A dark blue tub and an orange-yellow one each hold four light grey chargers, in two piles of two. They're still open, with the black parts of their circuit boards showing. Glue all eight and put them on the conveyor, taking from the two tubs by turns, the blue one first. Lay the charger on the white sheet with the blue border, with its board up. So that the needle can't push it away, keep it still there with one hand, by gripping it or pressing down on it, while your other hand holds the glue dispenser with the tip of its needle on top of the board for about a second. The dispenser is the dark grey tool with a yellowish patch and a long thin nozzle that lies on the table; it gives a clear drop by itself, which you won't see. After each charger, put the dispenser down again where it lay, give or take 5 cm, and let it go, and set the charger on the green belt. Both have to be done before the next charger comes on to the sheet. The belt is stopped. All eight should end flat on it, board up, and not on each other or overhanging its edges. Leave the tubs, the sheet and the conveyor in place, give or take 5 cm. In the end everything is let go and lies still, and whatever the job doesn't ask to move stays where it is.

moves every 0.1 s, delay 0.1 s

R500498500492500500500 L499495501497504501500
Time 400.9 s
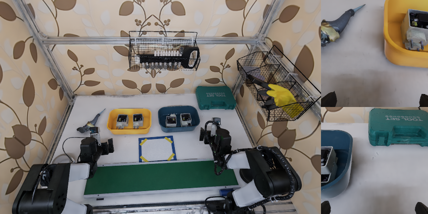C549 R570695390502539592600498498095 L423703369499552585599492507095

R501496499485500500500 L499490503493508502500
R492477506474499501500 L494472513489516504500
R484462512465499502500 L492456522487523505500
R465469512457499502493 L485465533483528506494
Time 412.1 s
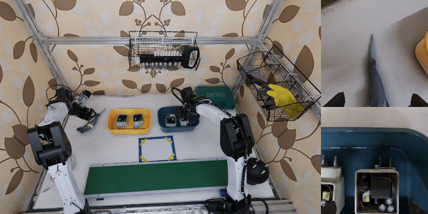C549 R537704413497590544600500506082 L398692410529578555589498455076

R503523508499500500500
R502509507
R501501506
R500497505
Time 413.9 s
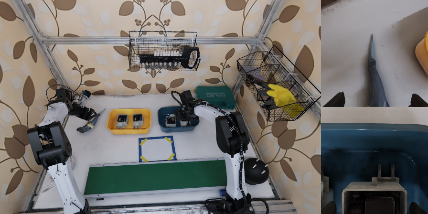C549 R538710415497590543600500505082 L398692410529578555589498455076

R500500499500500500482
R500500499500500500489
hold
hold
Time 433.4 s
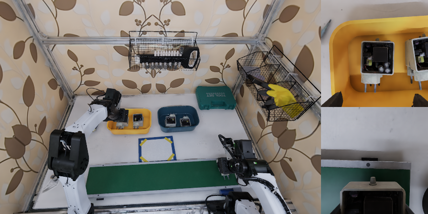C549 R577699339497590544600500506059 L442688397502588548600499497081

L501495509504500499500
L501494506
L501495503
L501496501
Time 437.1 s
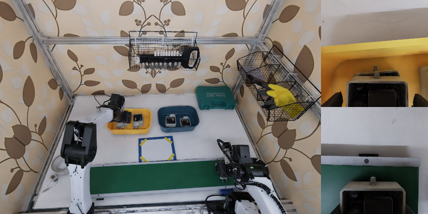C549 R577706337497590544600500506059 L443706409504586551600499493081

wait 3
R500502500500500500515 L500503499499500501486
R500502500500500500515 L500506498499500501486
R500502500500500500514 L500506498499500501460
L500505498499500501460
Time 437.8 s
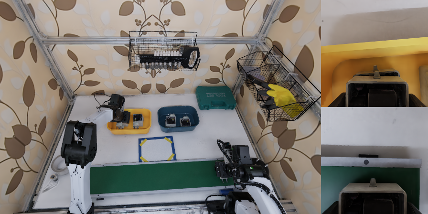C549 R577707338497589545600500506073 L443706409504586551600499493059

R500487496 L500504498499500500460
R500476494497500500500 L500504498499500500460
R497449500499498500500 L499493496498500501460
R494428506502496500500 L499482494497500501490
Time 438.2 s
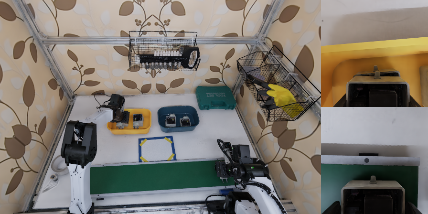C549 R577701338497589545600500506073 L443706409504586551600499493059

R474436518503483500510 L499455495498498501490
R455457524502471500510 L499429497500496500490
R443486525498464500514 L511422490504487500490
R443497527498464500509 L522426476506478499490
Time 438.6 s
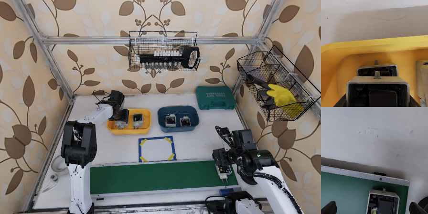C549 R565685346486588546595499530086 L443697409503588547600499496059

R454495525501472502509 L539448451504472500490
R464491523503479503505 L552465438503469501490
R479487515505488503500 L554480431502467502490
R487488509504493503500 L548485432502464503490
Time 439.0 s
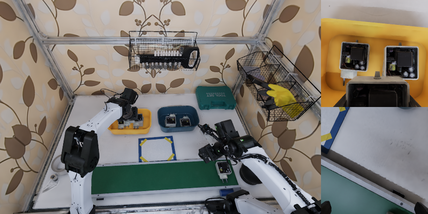C549 R553687352476589539585500552094 L466689390491589545598500520059

R492490504503496502500 L541484436504460502490
R494491502502497502500 L537481439506456502490
R494491502502498502500 L545490453509459499490
R495491502501498502500 L552506463510464498490
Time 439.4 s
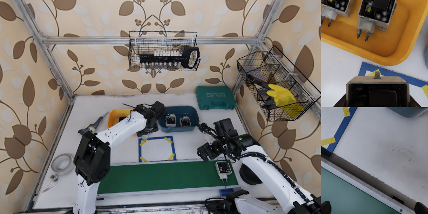C549 R552686352475588540584499554094 L486686374481589542589497546059

R496492501 L531535472506470502490
R497495500 L508552479503475506490
R499500498 L488545488502481508490
R500502497 L479532496502486509490
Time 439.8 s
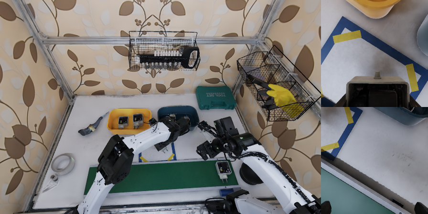C549 R551684353473587541583500555094 L498705364470589535575499566059

R501502498 L484510501504491507490
R501501498 L488497504505495505490
L488491504505497505490
L488490503504498505490
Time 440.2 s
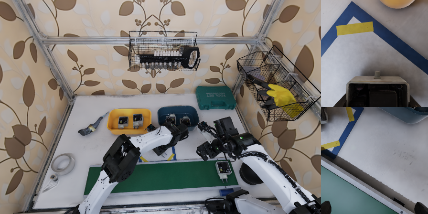C549 R551684352473588540583501555094 L497709364469588534572499569059

L488490503504499506490
L487490502504499506490
L488491501503499506490
L490492500501499504490
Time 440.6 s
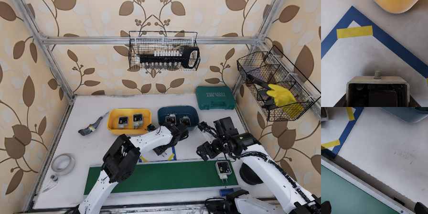C549 R551684352473588539583501555094 L496708365466587536572499570059

L494492500
L497493500
L500494500
L502495500
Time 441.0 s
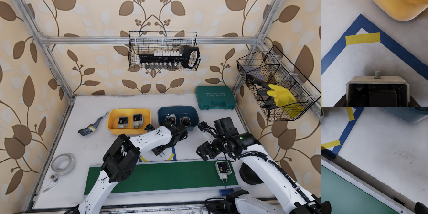C549 R551684352473588539583501555094 L493708365462586536571502570059

L503495501
L503495501
L503495501
L503495501
L503497500
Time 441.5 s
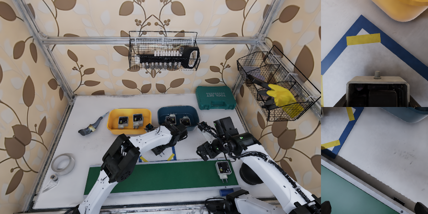C549 R551684352473588539583501555094 L493707365463586536571501570059

L502498500
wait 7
L500507499499501501490
L499514498498501503490
L498520497497500504490
L496526496496500505490
L496529496495500506490
L495532495495500507490
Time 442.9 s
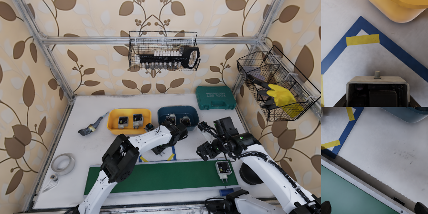C549 R551684352473588539583501555094 L494707365463586536571501570059

L496527496495500506490
L496520496497500504490
L497516497497500503534
L497515497497500503534
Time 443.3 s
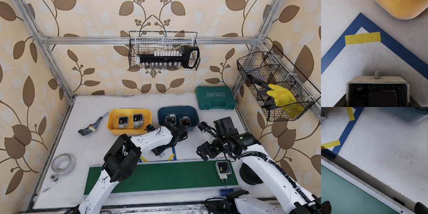C549 R551684352473588539583501555094 L493709365462585535571503570063

L497515497497500503529
L497516496497501503500
L498506497499501502500
L499495498500501500500
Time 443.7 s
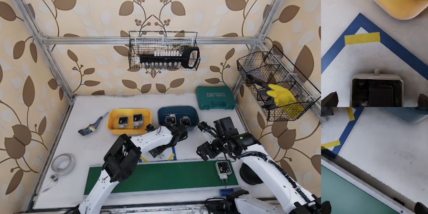C549 R551684352473588539583501555094 L494708365462586536571502570091

L502470501503504496500
L505445504506507492500
L500429512507518492500
L492428519506529495500
L466455528503534501500
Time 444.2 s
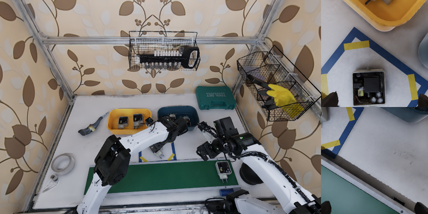C549 R551684352473588539583501555094 L493684369478584550581488557091

L444485535501536505500
L433507538500536507496
L435512540501538505500
L443507542504539502494
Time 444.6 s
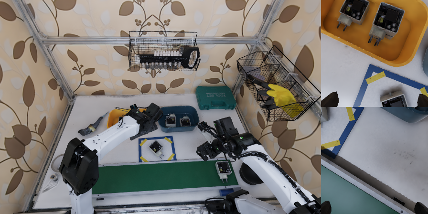C549 R551684352473588539583501555094 L467682376484585551592495538088

L447503543506541501500
R489500508503502501500 L448501544507541500500
R477499515505503502500 L447502543507541500500
R452503519505500503500 L447504541507541500495
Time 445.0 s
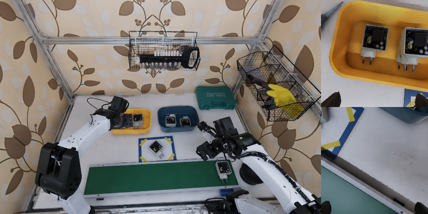C549 R548684353472587541583499556094 L441682387498584555599496511085

R435509521503498503500 L446506539506541499495
R423512523503496504500 L447506544507542500495
R420511525504497504500 L448506549509543500500
R418509527506497505500 L450514549511536501500
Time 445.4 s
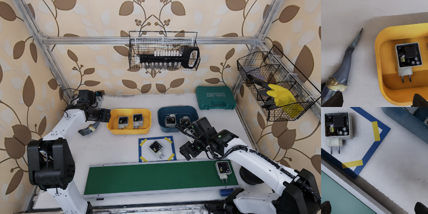C549 R521689357467586538575500566094 L412681400513580558598499479079

R415507529507497506500 L451522549513529502500
R426515528506498506496 L476546527508522499500
R438524525504499504500 L498564509503517497500
R465531518501501501500 L514563496499512496500
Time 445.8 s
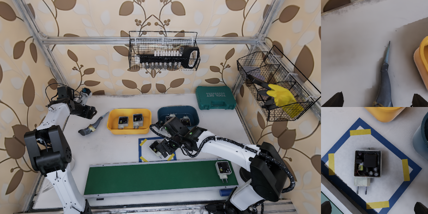C549 R499693362461584539571500570091 L398690406519578559594503466079

R482534512499502499500 L521555494499510495500
R494522507 L516535501501507495500
R497513505 L513522505503506496500
R499508503 L511515508504505496500
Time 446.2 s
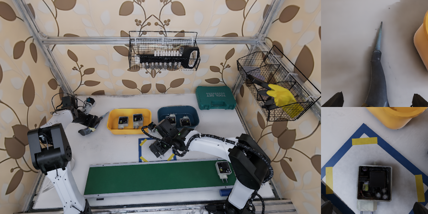C549 R494699364461584538571500571091 L401700403523580555592500462079

R500508502 L510515507503505496500
R501509501 L511516505502505496500
R501509501 L511517504501505496500
R501509500 L510516502500504496500
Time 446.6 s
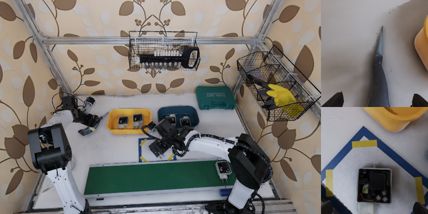C549 R494699365461583539571500570091 L402701404524579557592501460079

R502507499 L507511501500503497500
R502505499 L504504501
R501503498 L501498502
R502503498 L499497501
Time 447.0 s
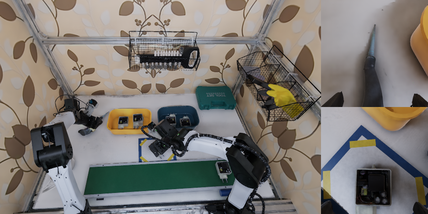C549 R494700365462584539572500569091 L404704405528578556590498457079

R502504498
R502503498
R501502498
hold
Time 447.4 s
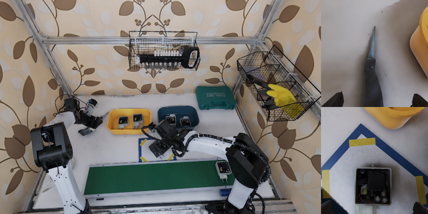C549 R495701365462584539572500569091 L404704405528578556590498457079

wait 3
R495505503502500502494 L498506504501502501495
R491510505503501503494 L497513509502504501495
R490521507502501502495 L498523510501504501493
R490528509 L500530510501504500500
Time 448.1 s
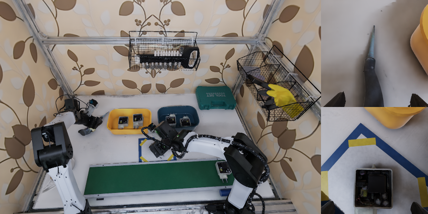C549 R493706366462584539572500569084 L404709406529578555589498455072

R491528510501500501500 L501524507
R493526509500501500500 L501516506501502499500
R494517509 L501507505
R495510508 L501505504
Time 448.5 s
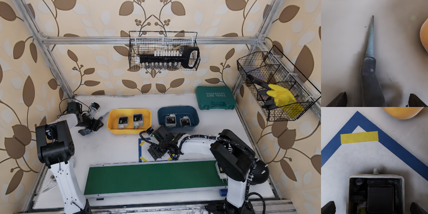C549 R492716366464585538572500569084 L404713406530579554588498453071

R496502507 L501503504
R497498506 L500502504
R498497505 L500502504
R499498504 L500502504
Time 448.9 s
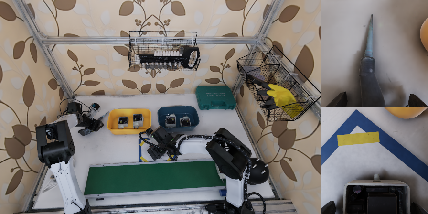C549 R491716367463584539572500569084 L404714406531579554588497453071

R500499503 L500501504
R500499503 L500499503
R500499502 L499498503
L500498502
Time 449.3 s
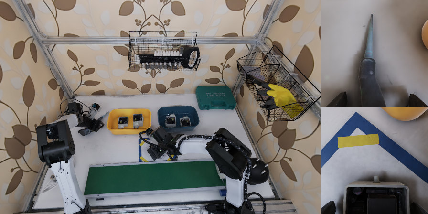C549 R491716368463584539573500569084 L404714407531578554588497453071

hold
hold
hold
hold
R499499501500500500482 L499500500500500500460
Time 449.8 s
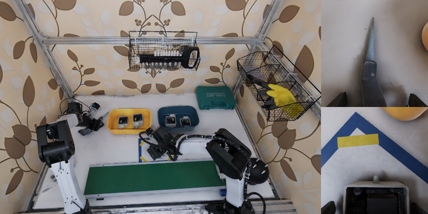C549 R491716368463584539573500569080 L404714407531578554588498453061

R499499501500500500482 L499500500500500500460
R499499501500500500460 L499501500500500500460
R499499501500500500460 L500501499500500500465
R499498501500499500460 L500501499500500500466
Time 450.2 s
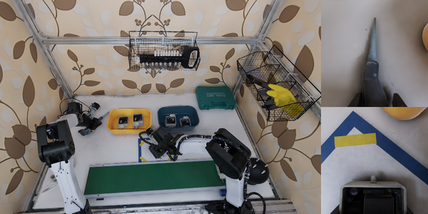C549 R491716368463584540573500568059 L404714407531578555588498453036

R498498500499499500460 L500501499500500500466
R499502499499499500460 L500492498499500500490
R499505498499499499490 L501484496498500500490
R500504499 L501460496
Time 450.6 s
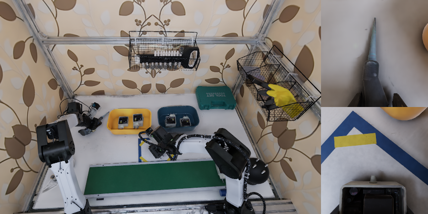C549 R491716368464584539573500568059 L404714407531578554588497453036

R500502499 L501436498499501501490
R500502499 L508416490504510504490
R501502499 L515400484511519508490
R501502499 L529412464514531511490
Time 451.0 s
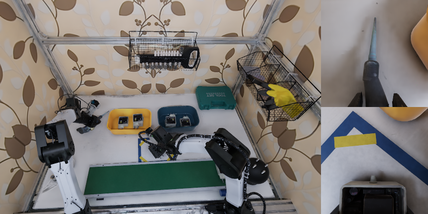C549 R491716368464584539573500568059 L405703405533581548585496448035

R501502499 L540430450515540512490
R500502498 L549455440514545513490
R500502498 L553475433512548513490
R501502499 L552482438513546514490
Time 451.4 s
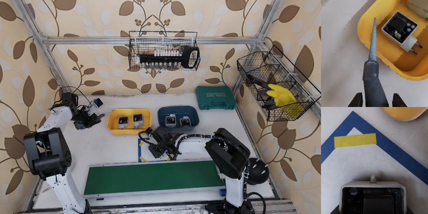C549 R491716368464585539573500568059 L417689390542581542558511420035

R501502499 L550480444516545514490
R501502499 L555483455517538511490
R501502499 L561490463517531508490
R501502499 L568505469512522505490
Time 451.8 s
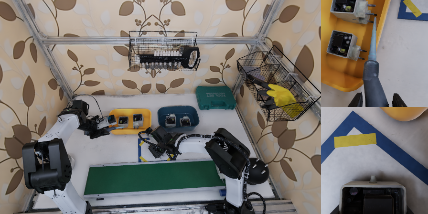C549 R491716368464585539573500568059 L436689373549582529520522405035

L571517474508515503490
L564515482506508502490
L556508489507503501490
L539498498508499500490
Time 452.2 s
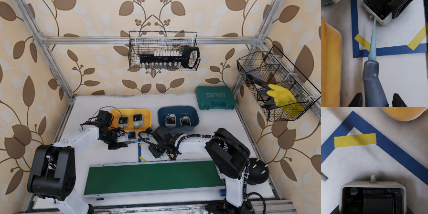C549 R491716368464585539573500568059 L461699362552584518499521402035

L528494503508498500490
L512490507507496500490
L504489509506496500490
L499489508505496500490
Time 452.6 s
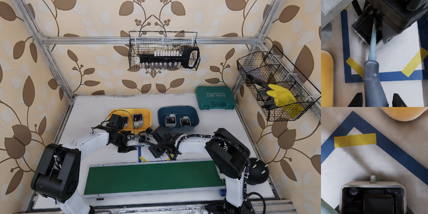C549 R491716368464585539573500568059 L467700362552583519499523403035

L499490506505497500490
L499490506505497500490
L499490505505498500490
L499490504505498500490
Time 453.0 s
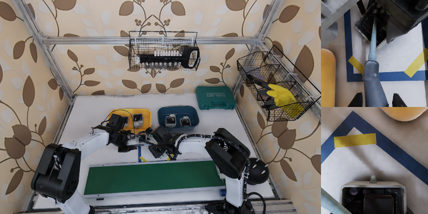C549 R491716368464585539573500568059 L467700362551583521501524403035

L500490503504499500490
L500492502503500500490
L501495501
hold
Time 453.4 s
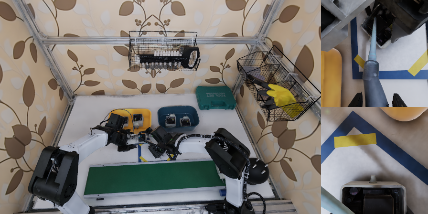C549 R491716368464585539573500568059 L467698363551583524502527404035

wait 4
L500507499498500500490
L499515498496500501490
L499521497494500502490
L499526496492500502490
L499524496493500502490
L499518497495500501490
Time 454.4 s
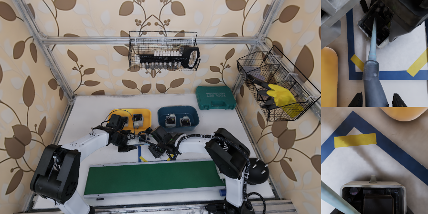C549 R491716368464585539573499568059 L467702362550584521501523403035

L499512498497500501490
L499510498497500501490
L499511498497500501490
L499511498497500501490
L499510498497500501490
L499507498
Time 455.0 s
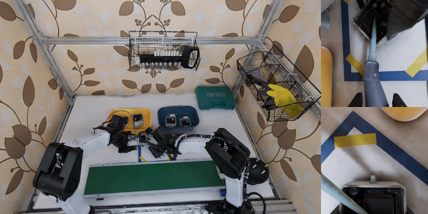C549 R491716368464585539573499568059 L467703362550584520502522403035

L499505498
L499505498
L499505498
L499504497
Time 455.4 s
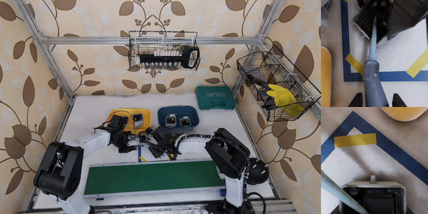C549 R491716368464585539573499568059 L467704363550584520502522402035

L500502497
L499501496
L499501496
L499501496
L500501496
L500500497
L500500498
L500500498
L500500498
L500500498
L500500498
L500500498
L500500498
L500500498
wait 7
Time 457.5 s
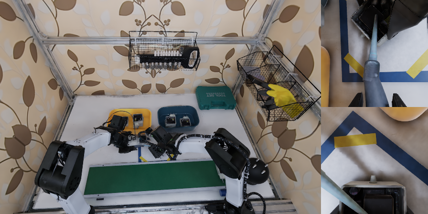C549 R491716368464585539573499568059 L467704363550585519502521402035

L500490500503501499490
L501479501506502498490
L488471503506503498490
L474464509508503497490
L451456521509499495490
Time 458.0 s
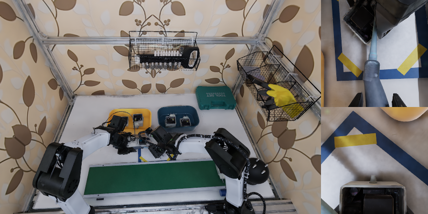C549 R490716368463585539573500569059 L462701360548586516499519402035

L433451528508496495490
L426447542508487493490
L428445552508481493490
L436459562505471491490
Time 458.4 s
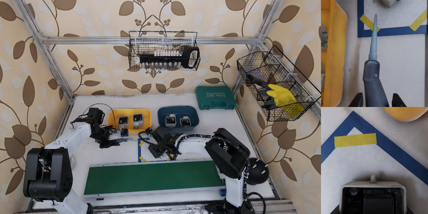C549 R490716368463585539573500569059 L439689367546585525514521403035

L441476569500464489490
R501495499 L446492572496457486490
R500489499 L447496575495453485490
R499474500499498500490 L445493579497450486490
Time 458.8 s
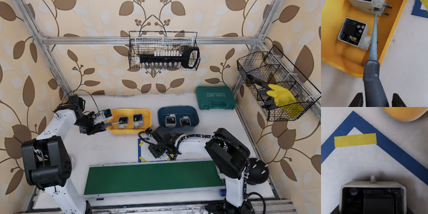C549 R490716368463585539573500569059 L421687384542584534549510414035

R498458502499496500490 L442489583499447488490
R496440503500493501490 L438490590504449490490
R493424505502491504490 L435492595509452492490
R481410504506488508490 L446514578510463494490
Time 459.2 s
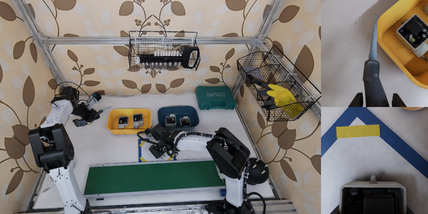C549 R493714365470591529569499573059 L406689407531583546583500444035

R471402501508485511490 L456532560510473496490
R458416489509482513490 L471542533507482497490
R451434478508480512490 L479542522506488499490
R446451465506479511490 L483530517507492500490
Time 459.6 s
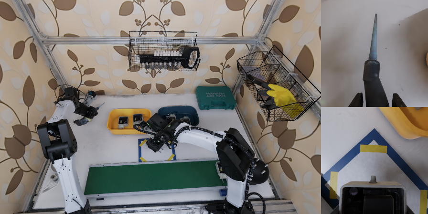C549 R483698360463589524555500584059 L400707413525585547592494462035

R442457463506479511490 L483518520510494501490
R441460468506480512490 L483507523512495502490
R441464472506481512490 L483502523512495502490
R441466471505481512490 L483502522511496502490
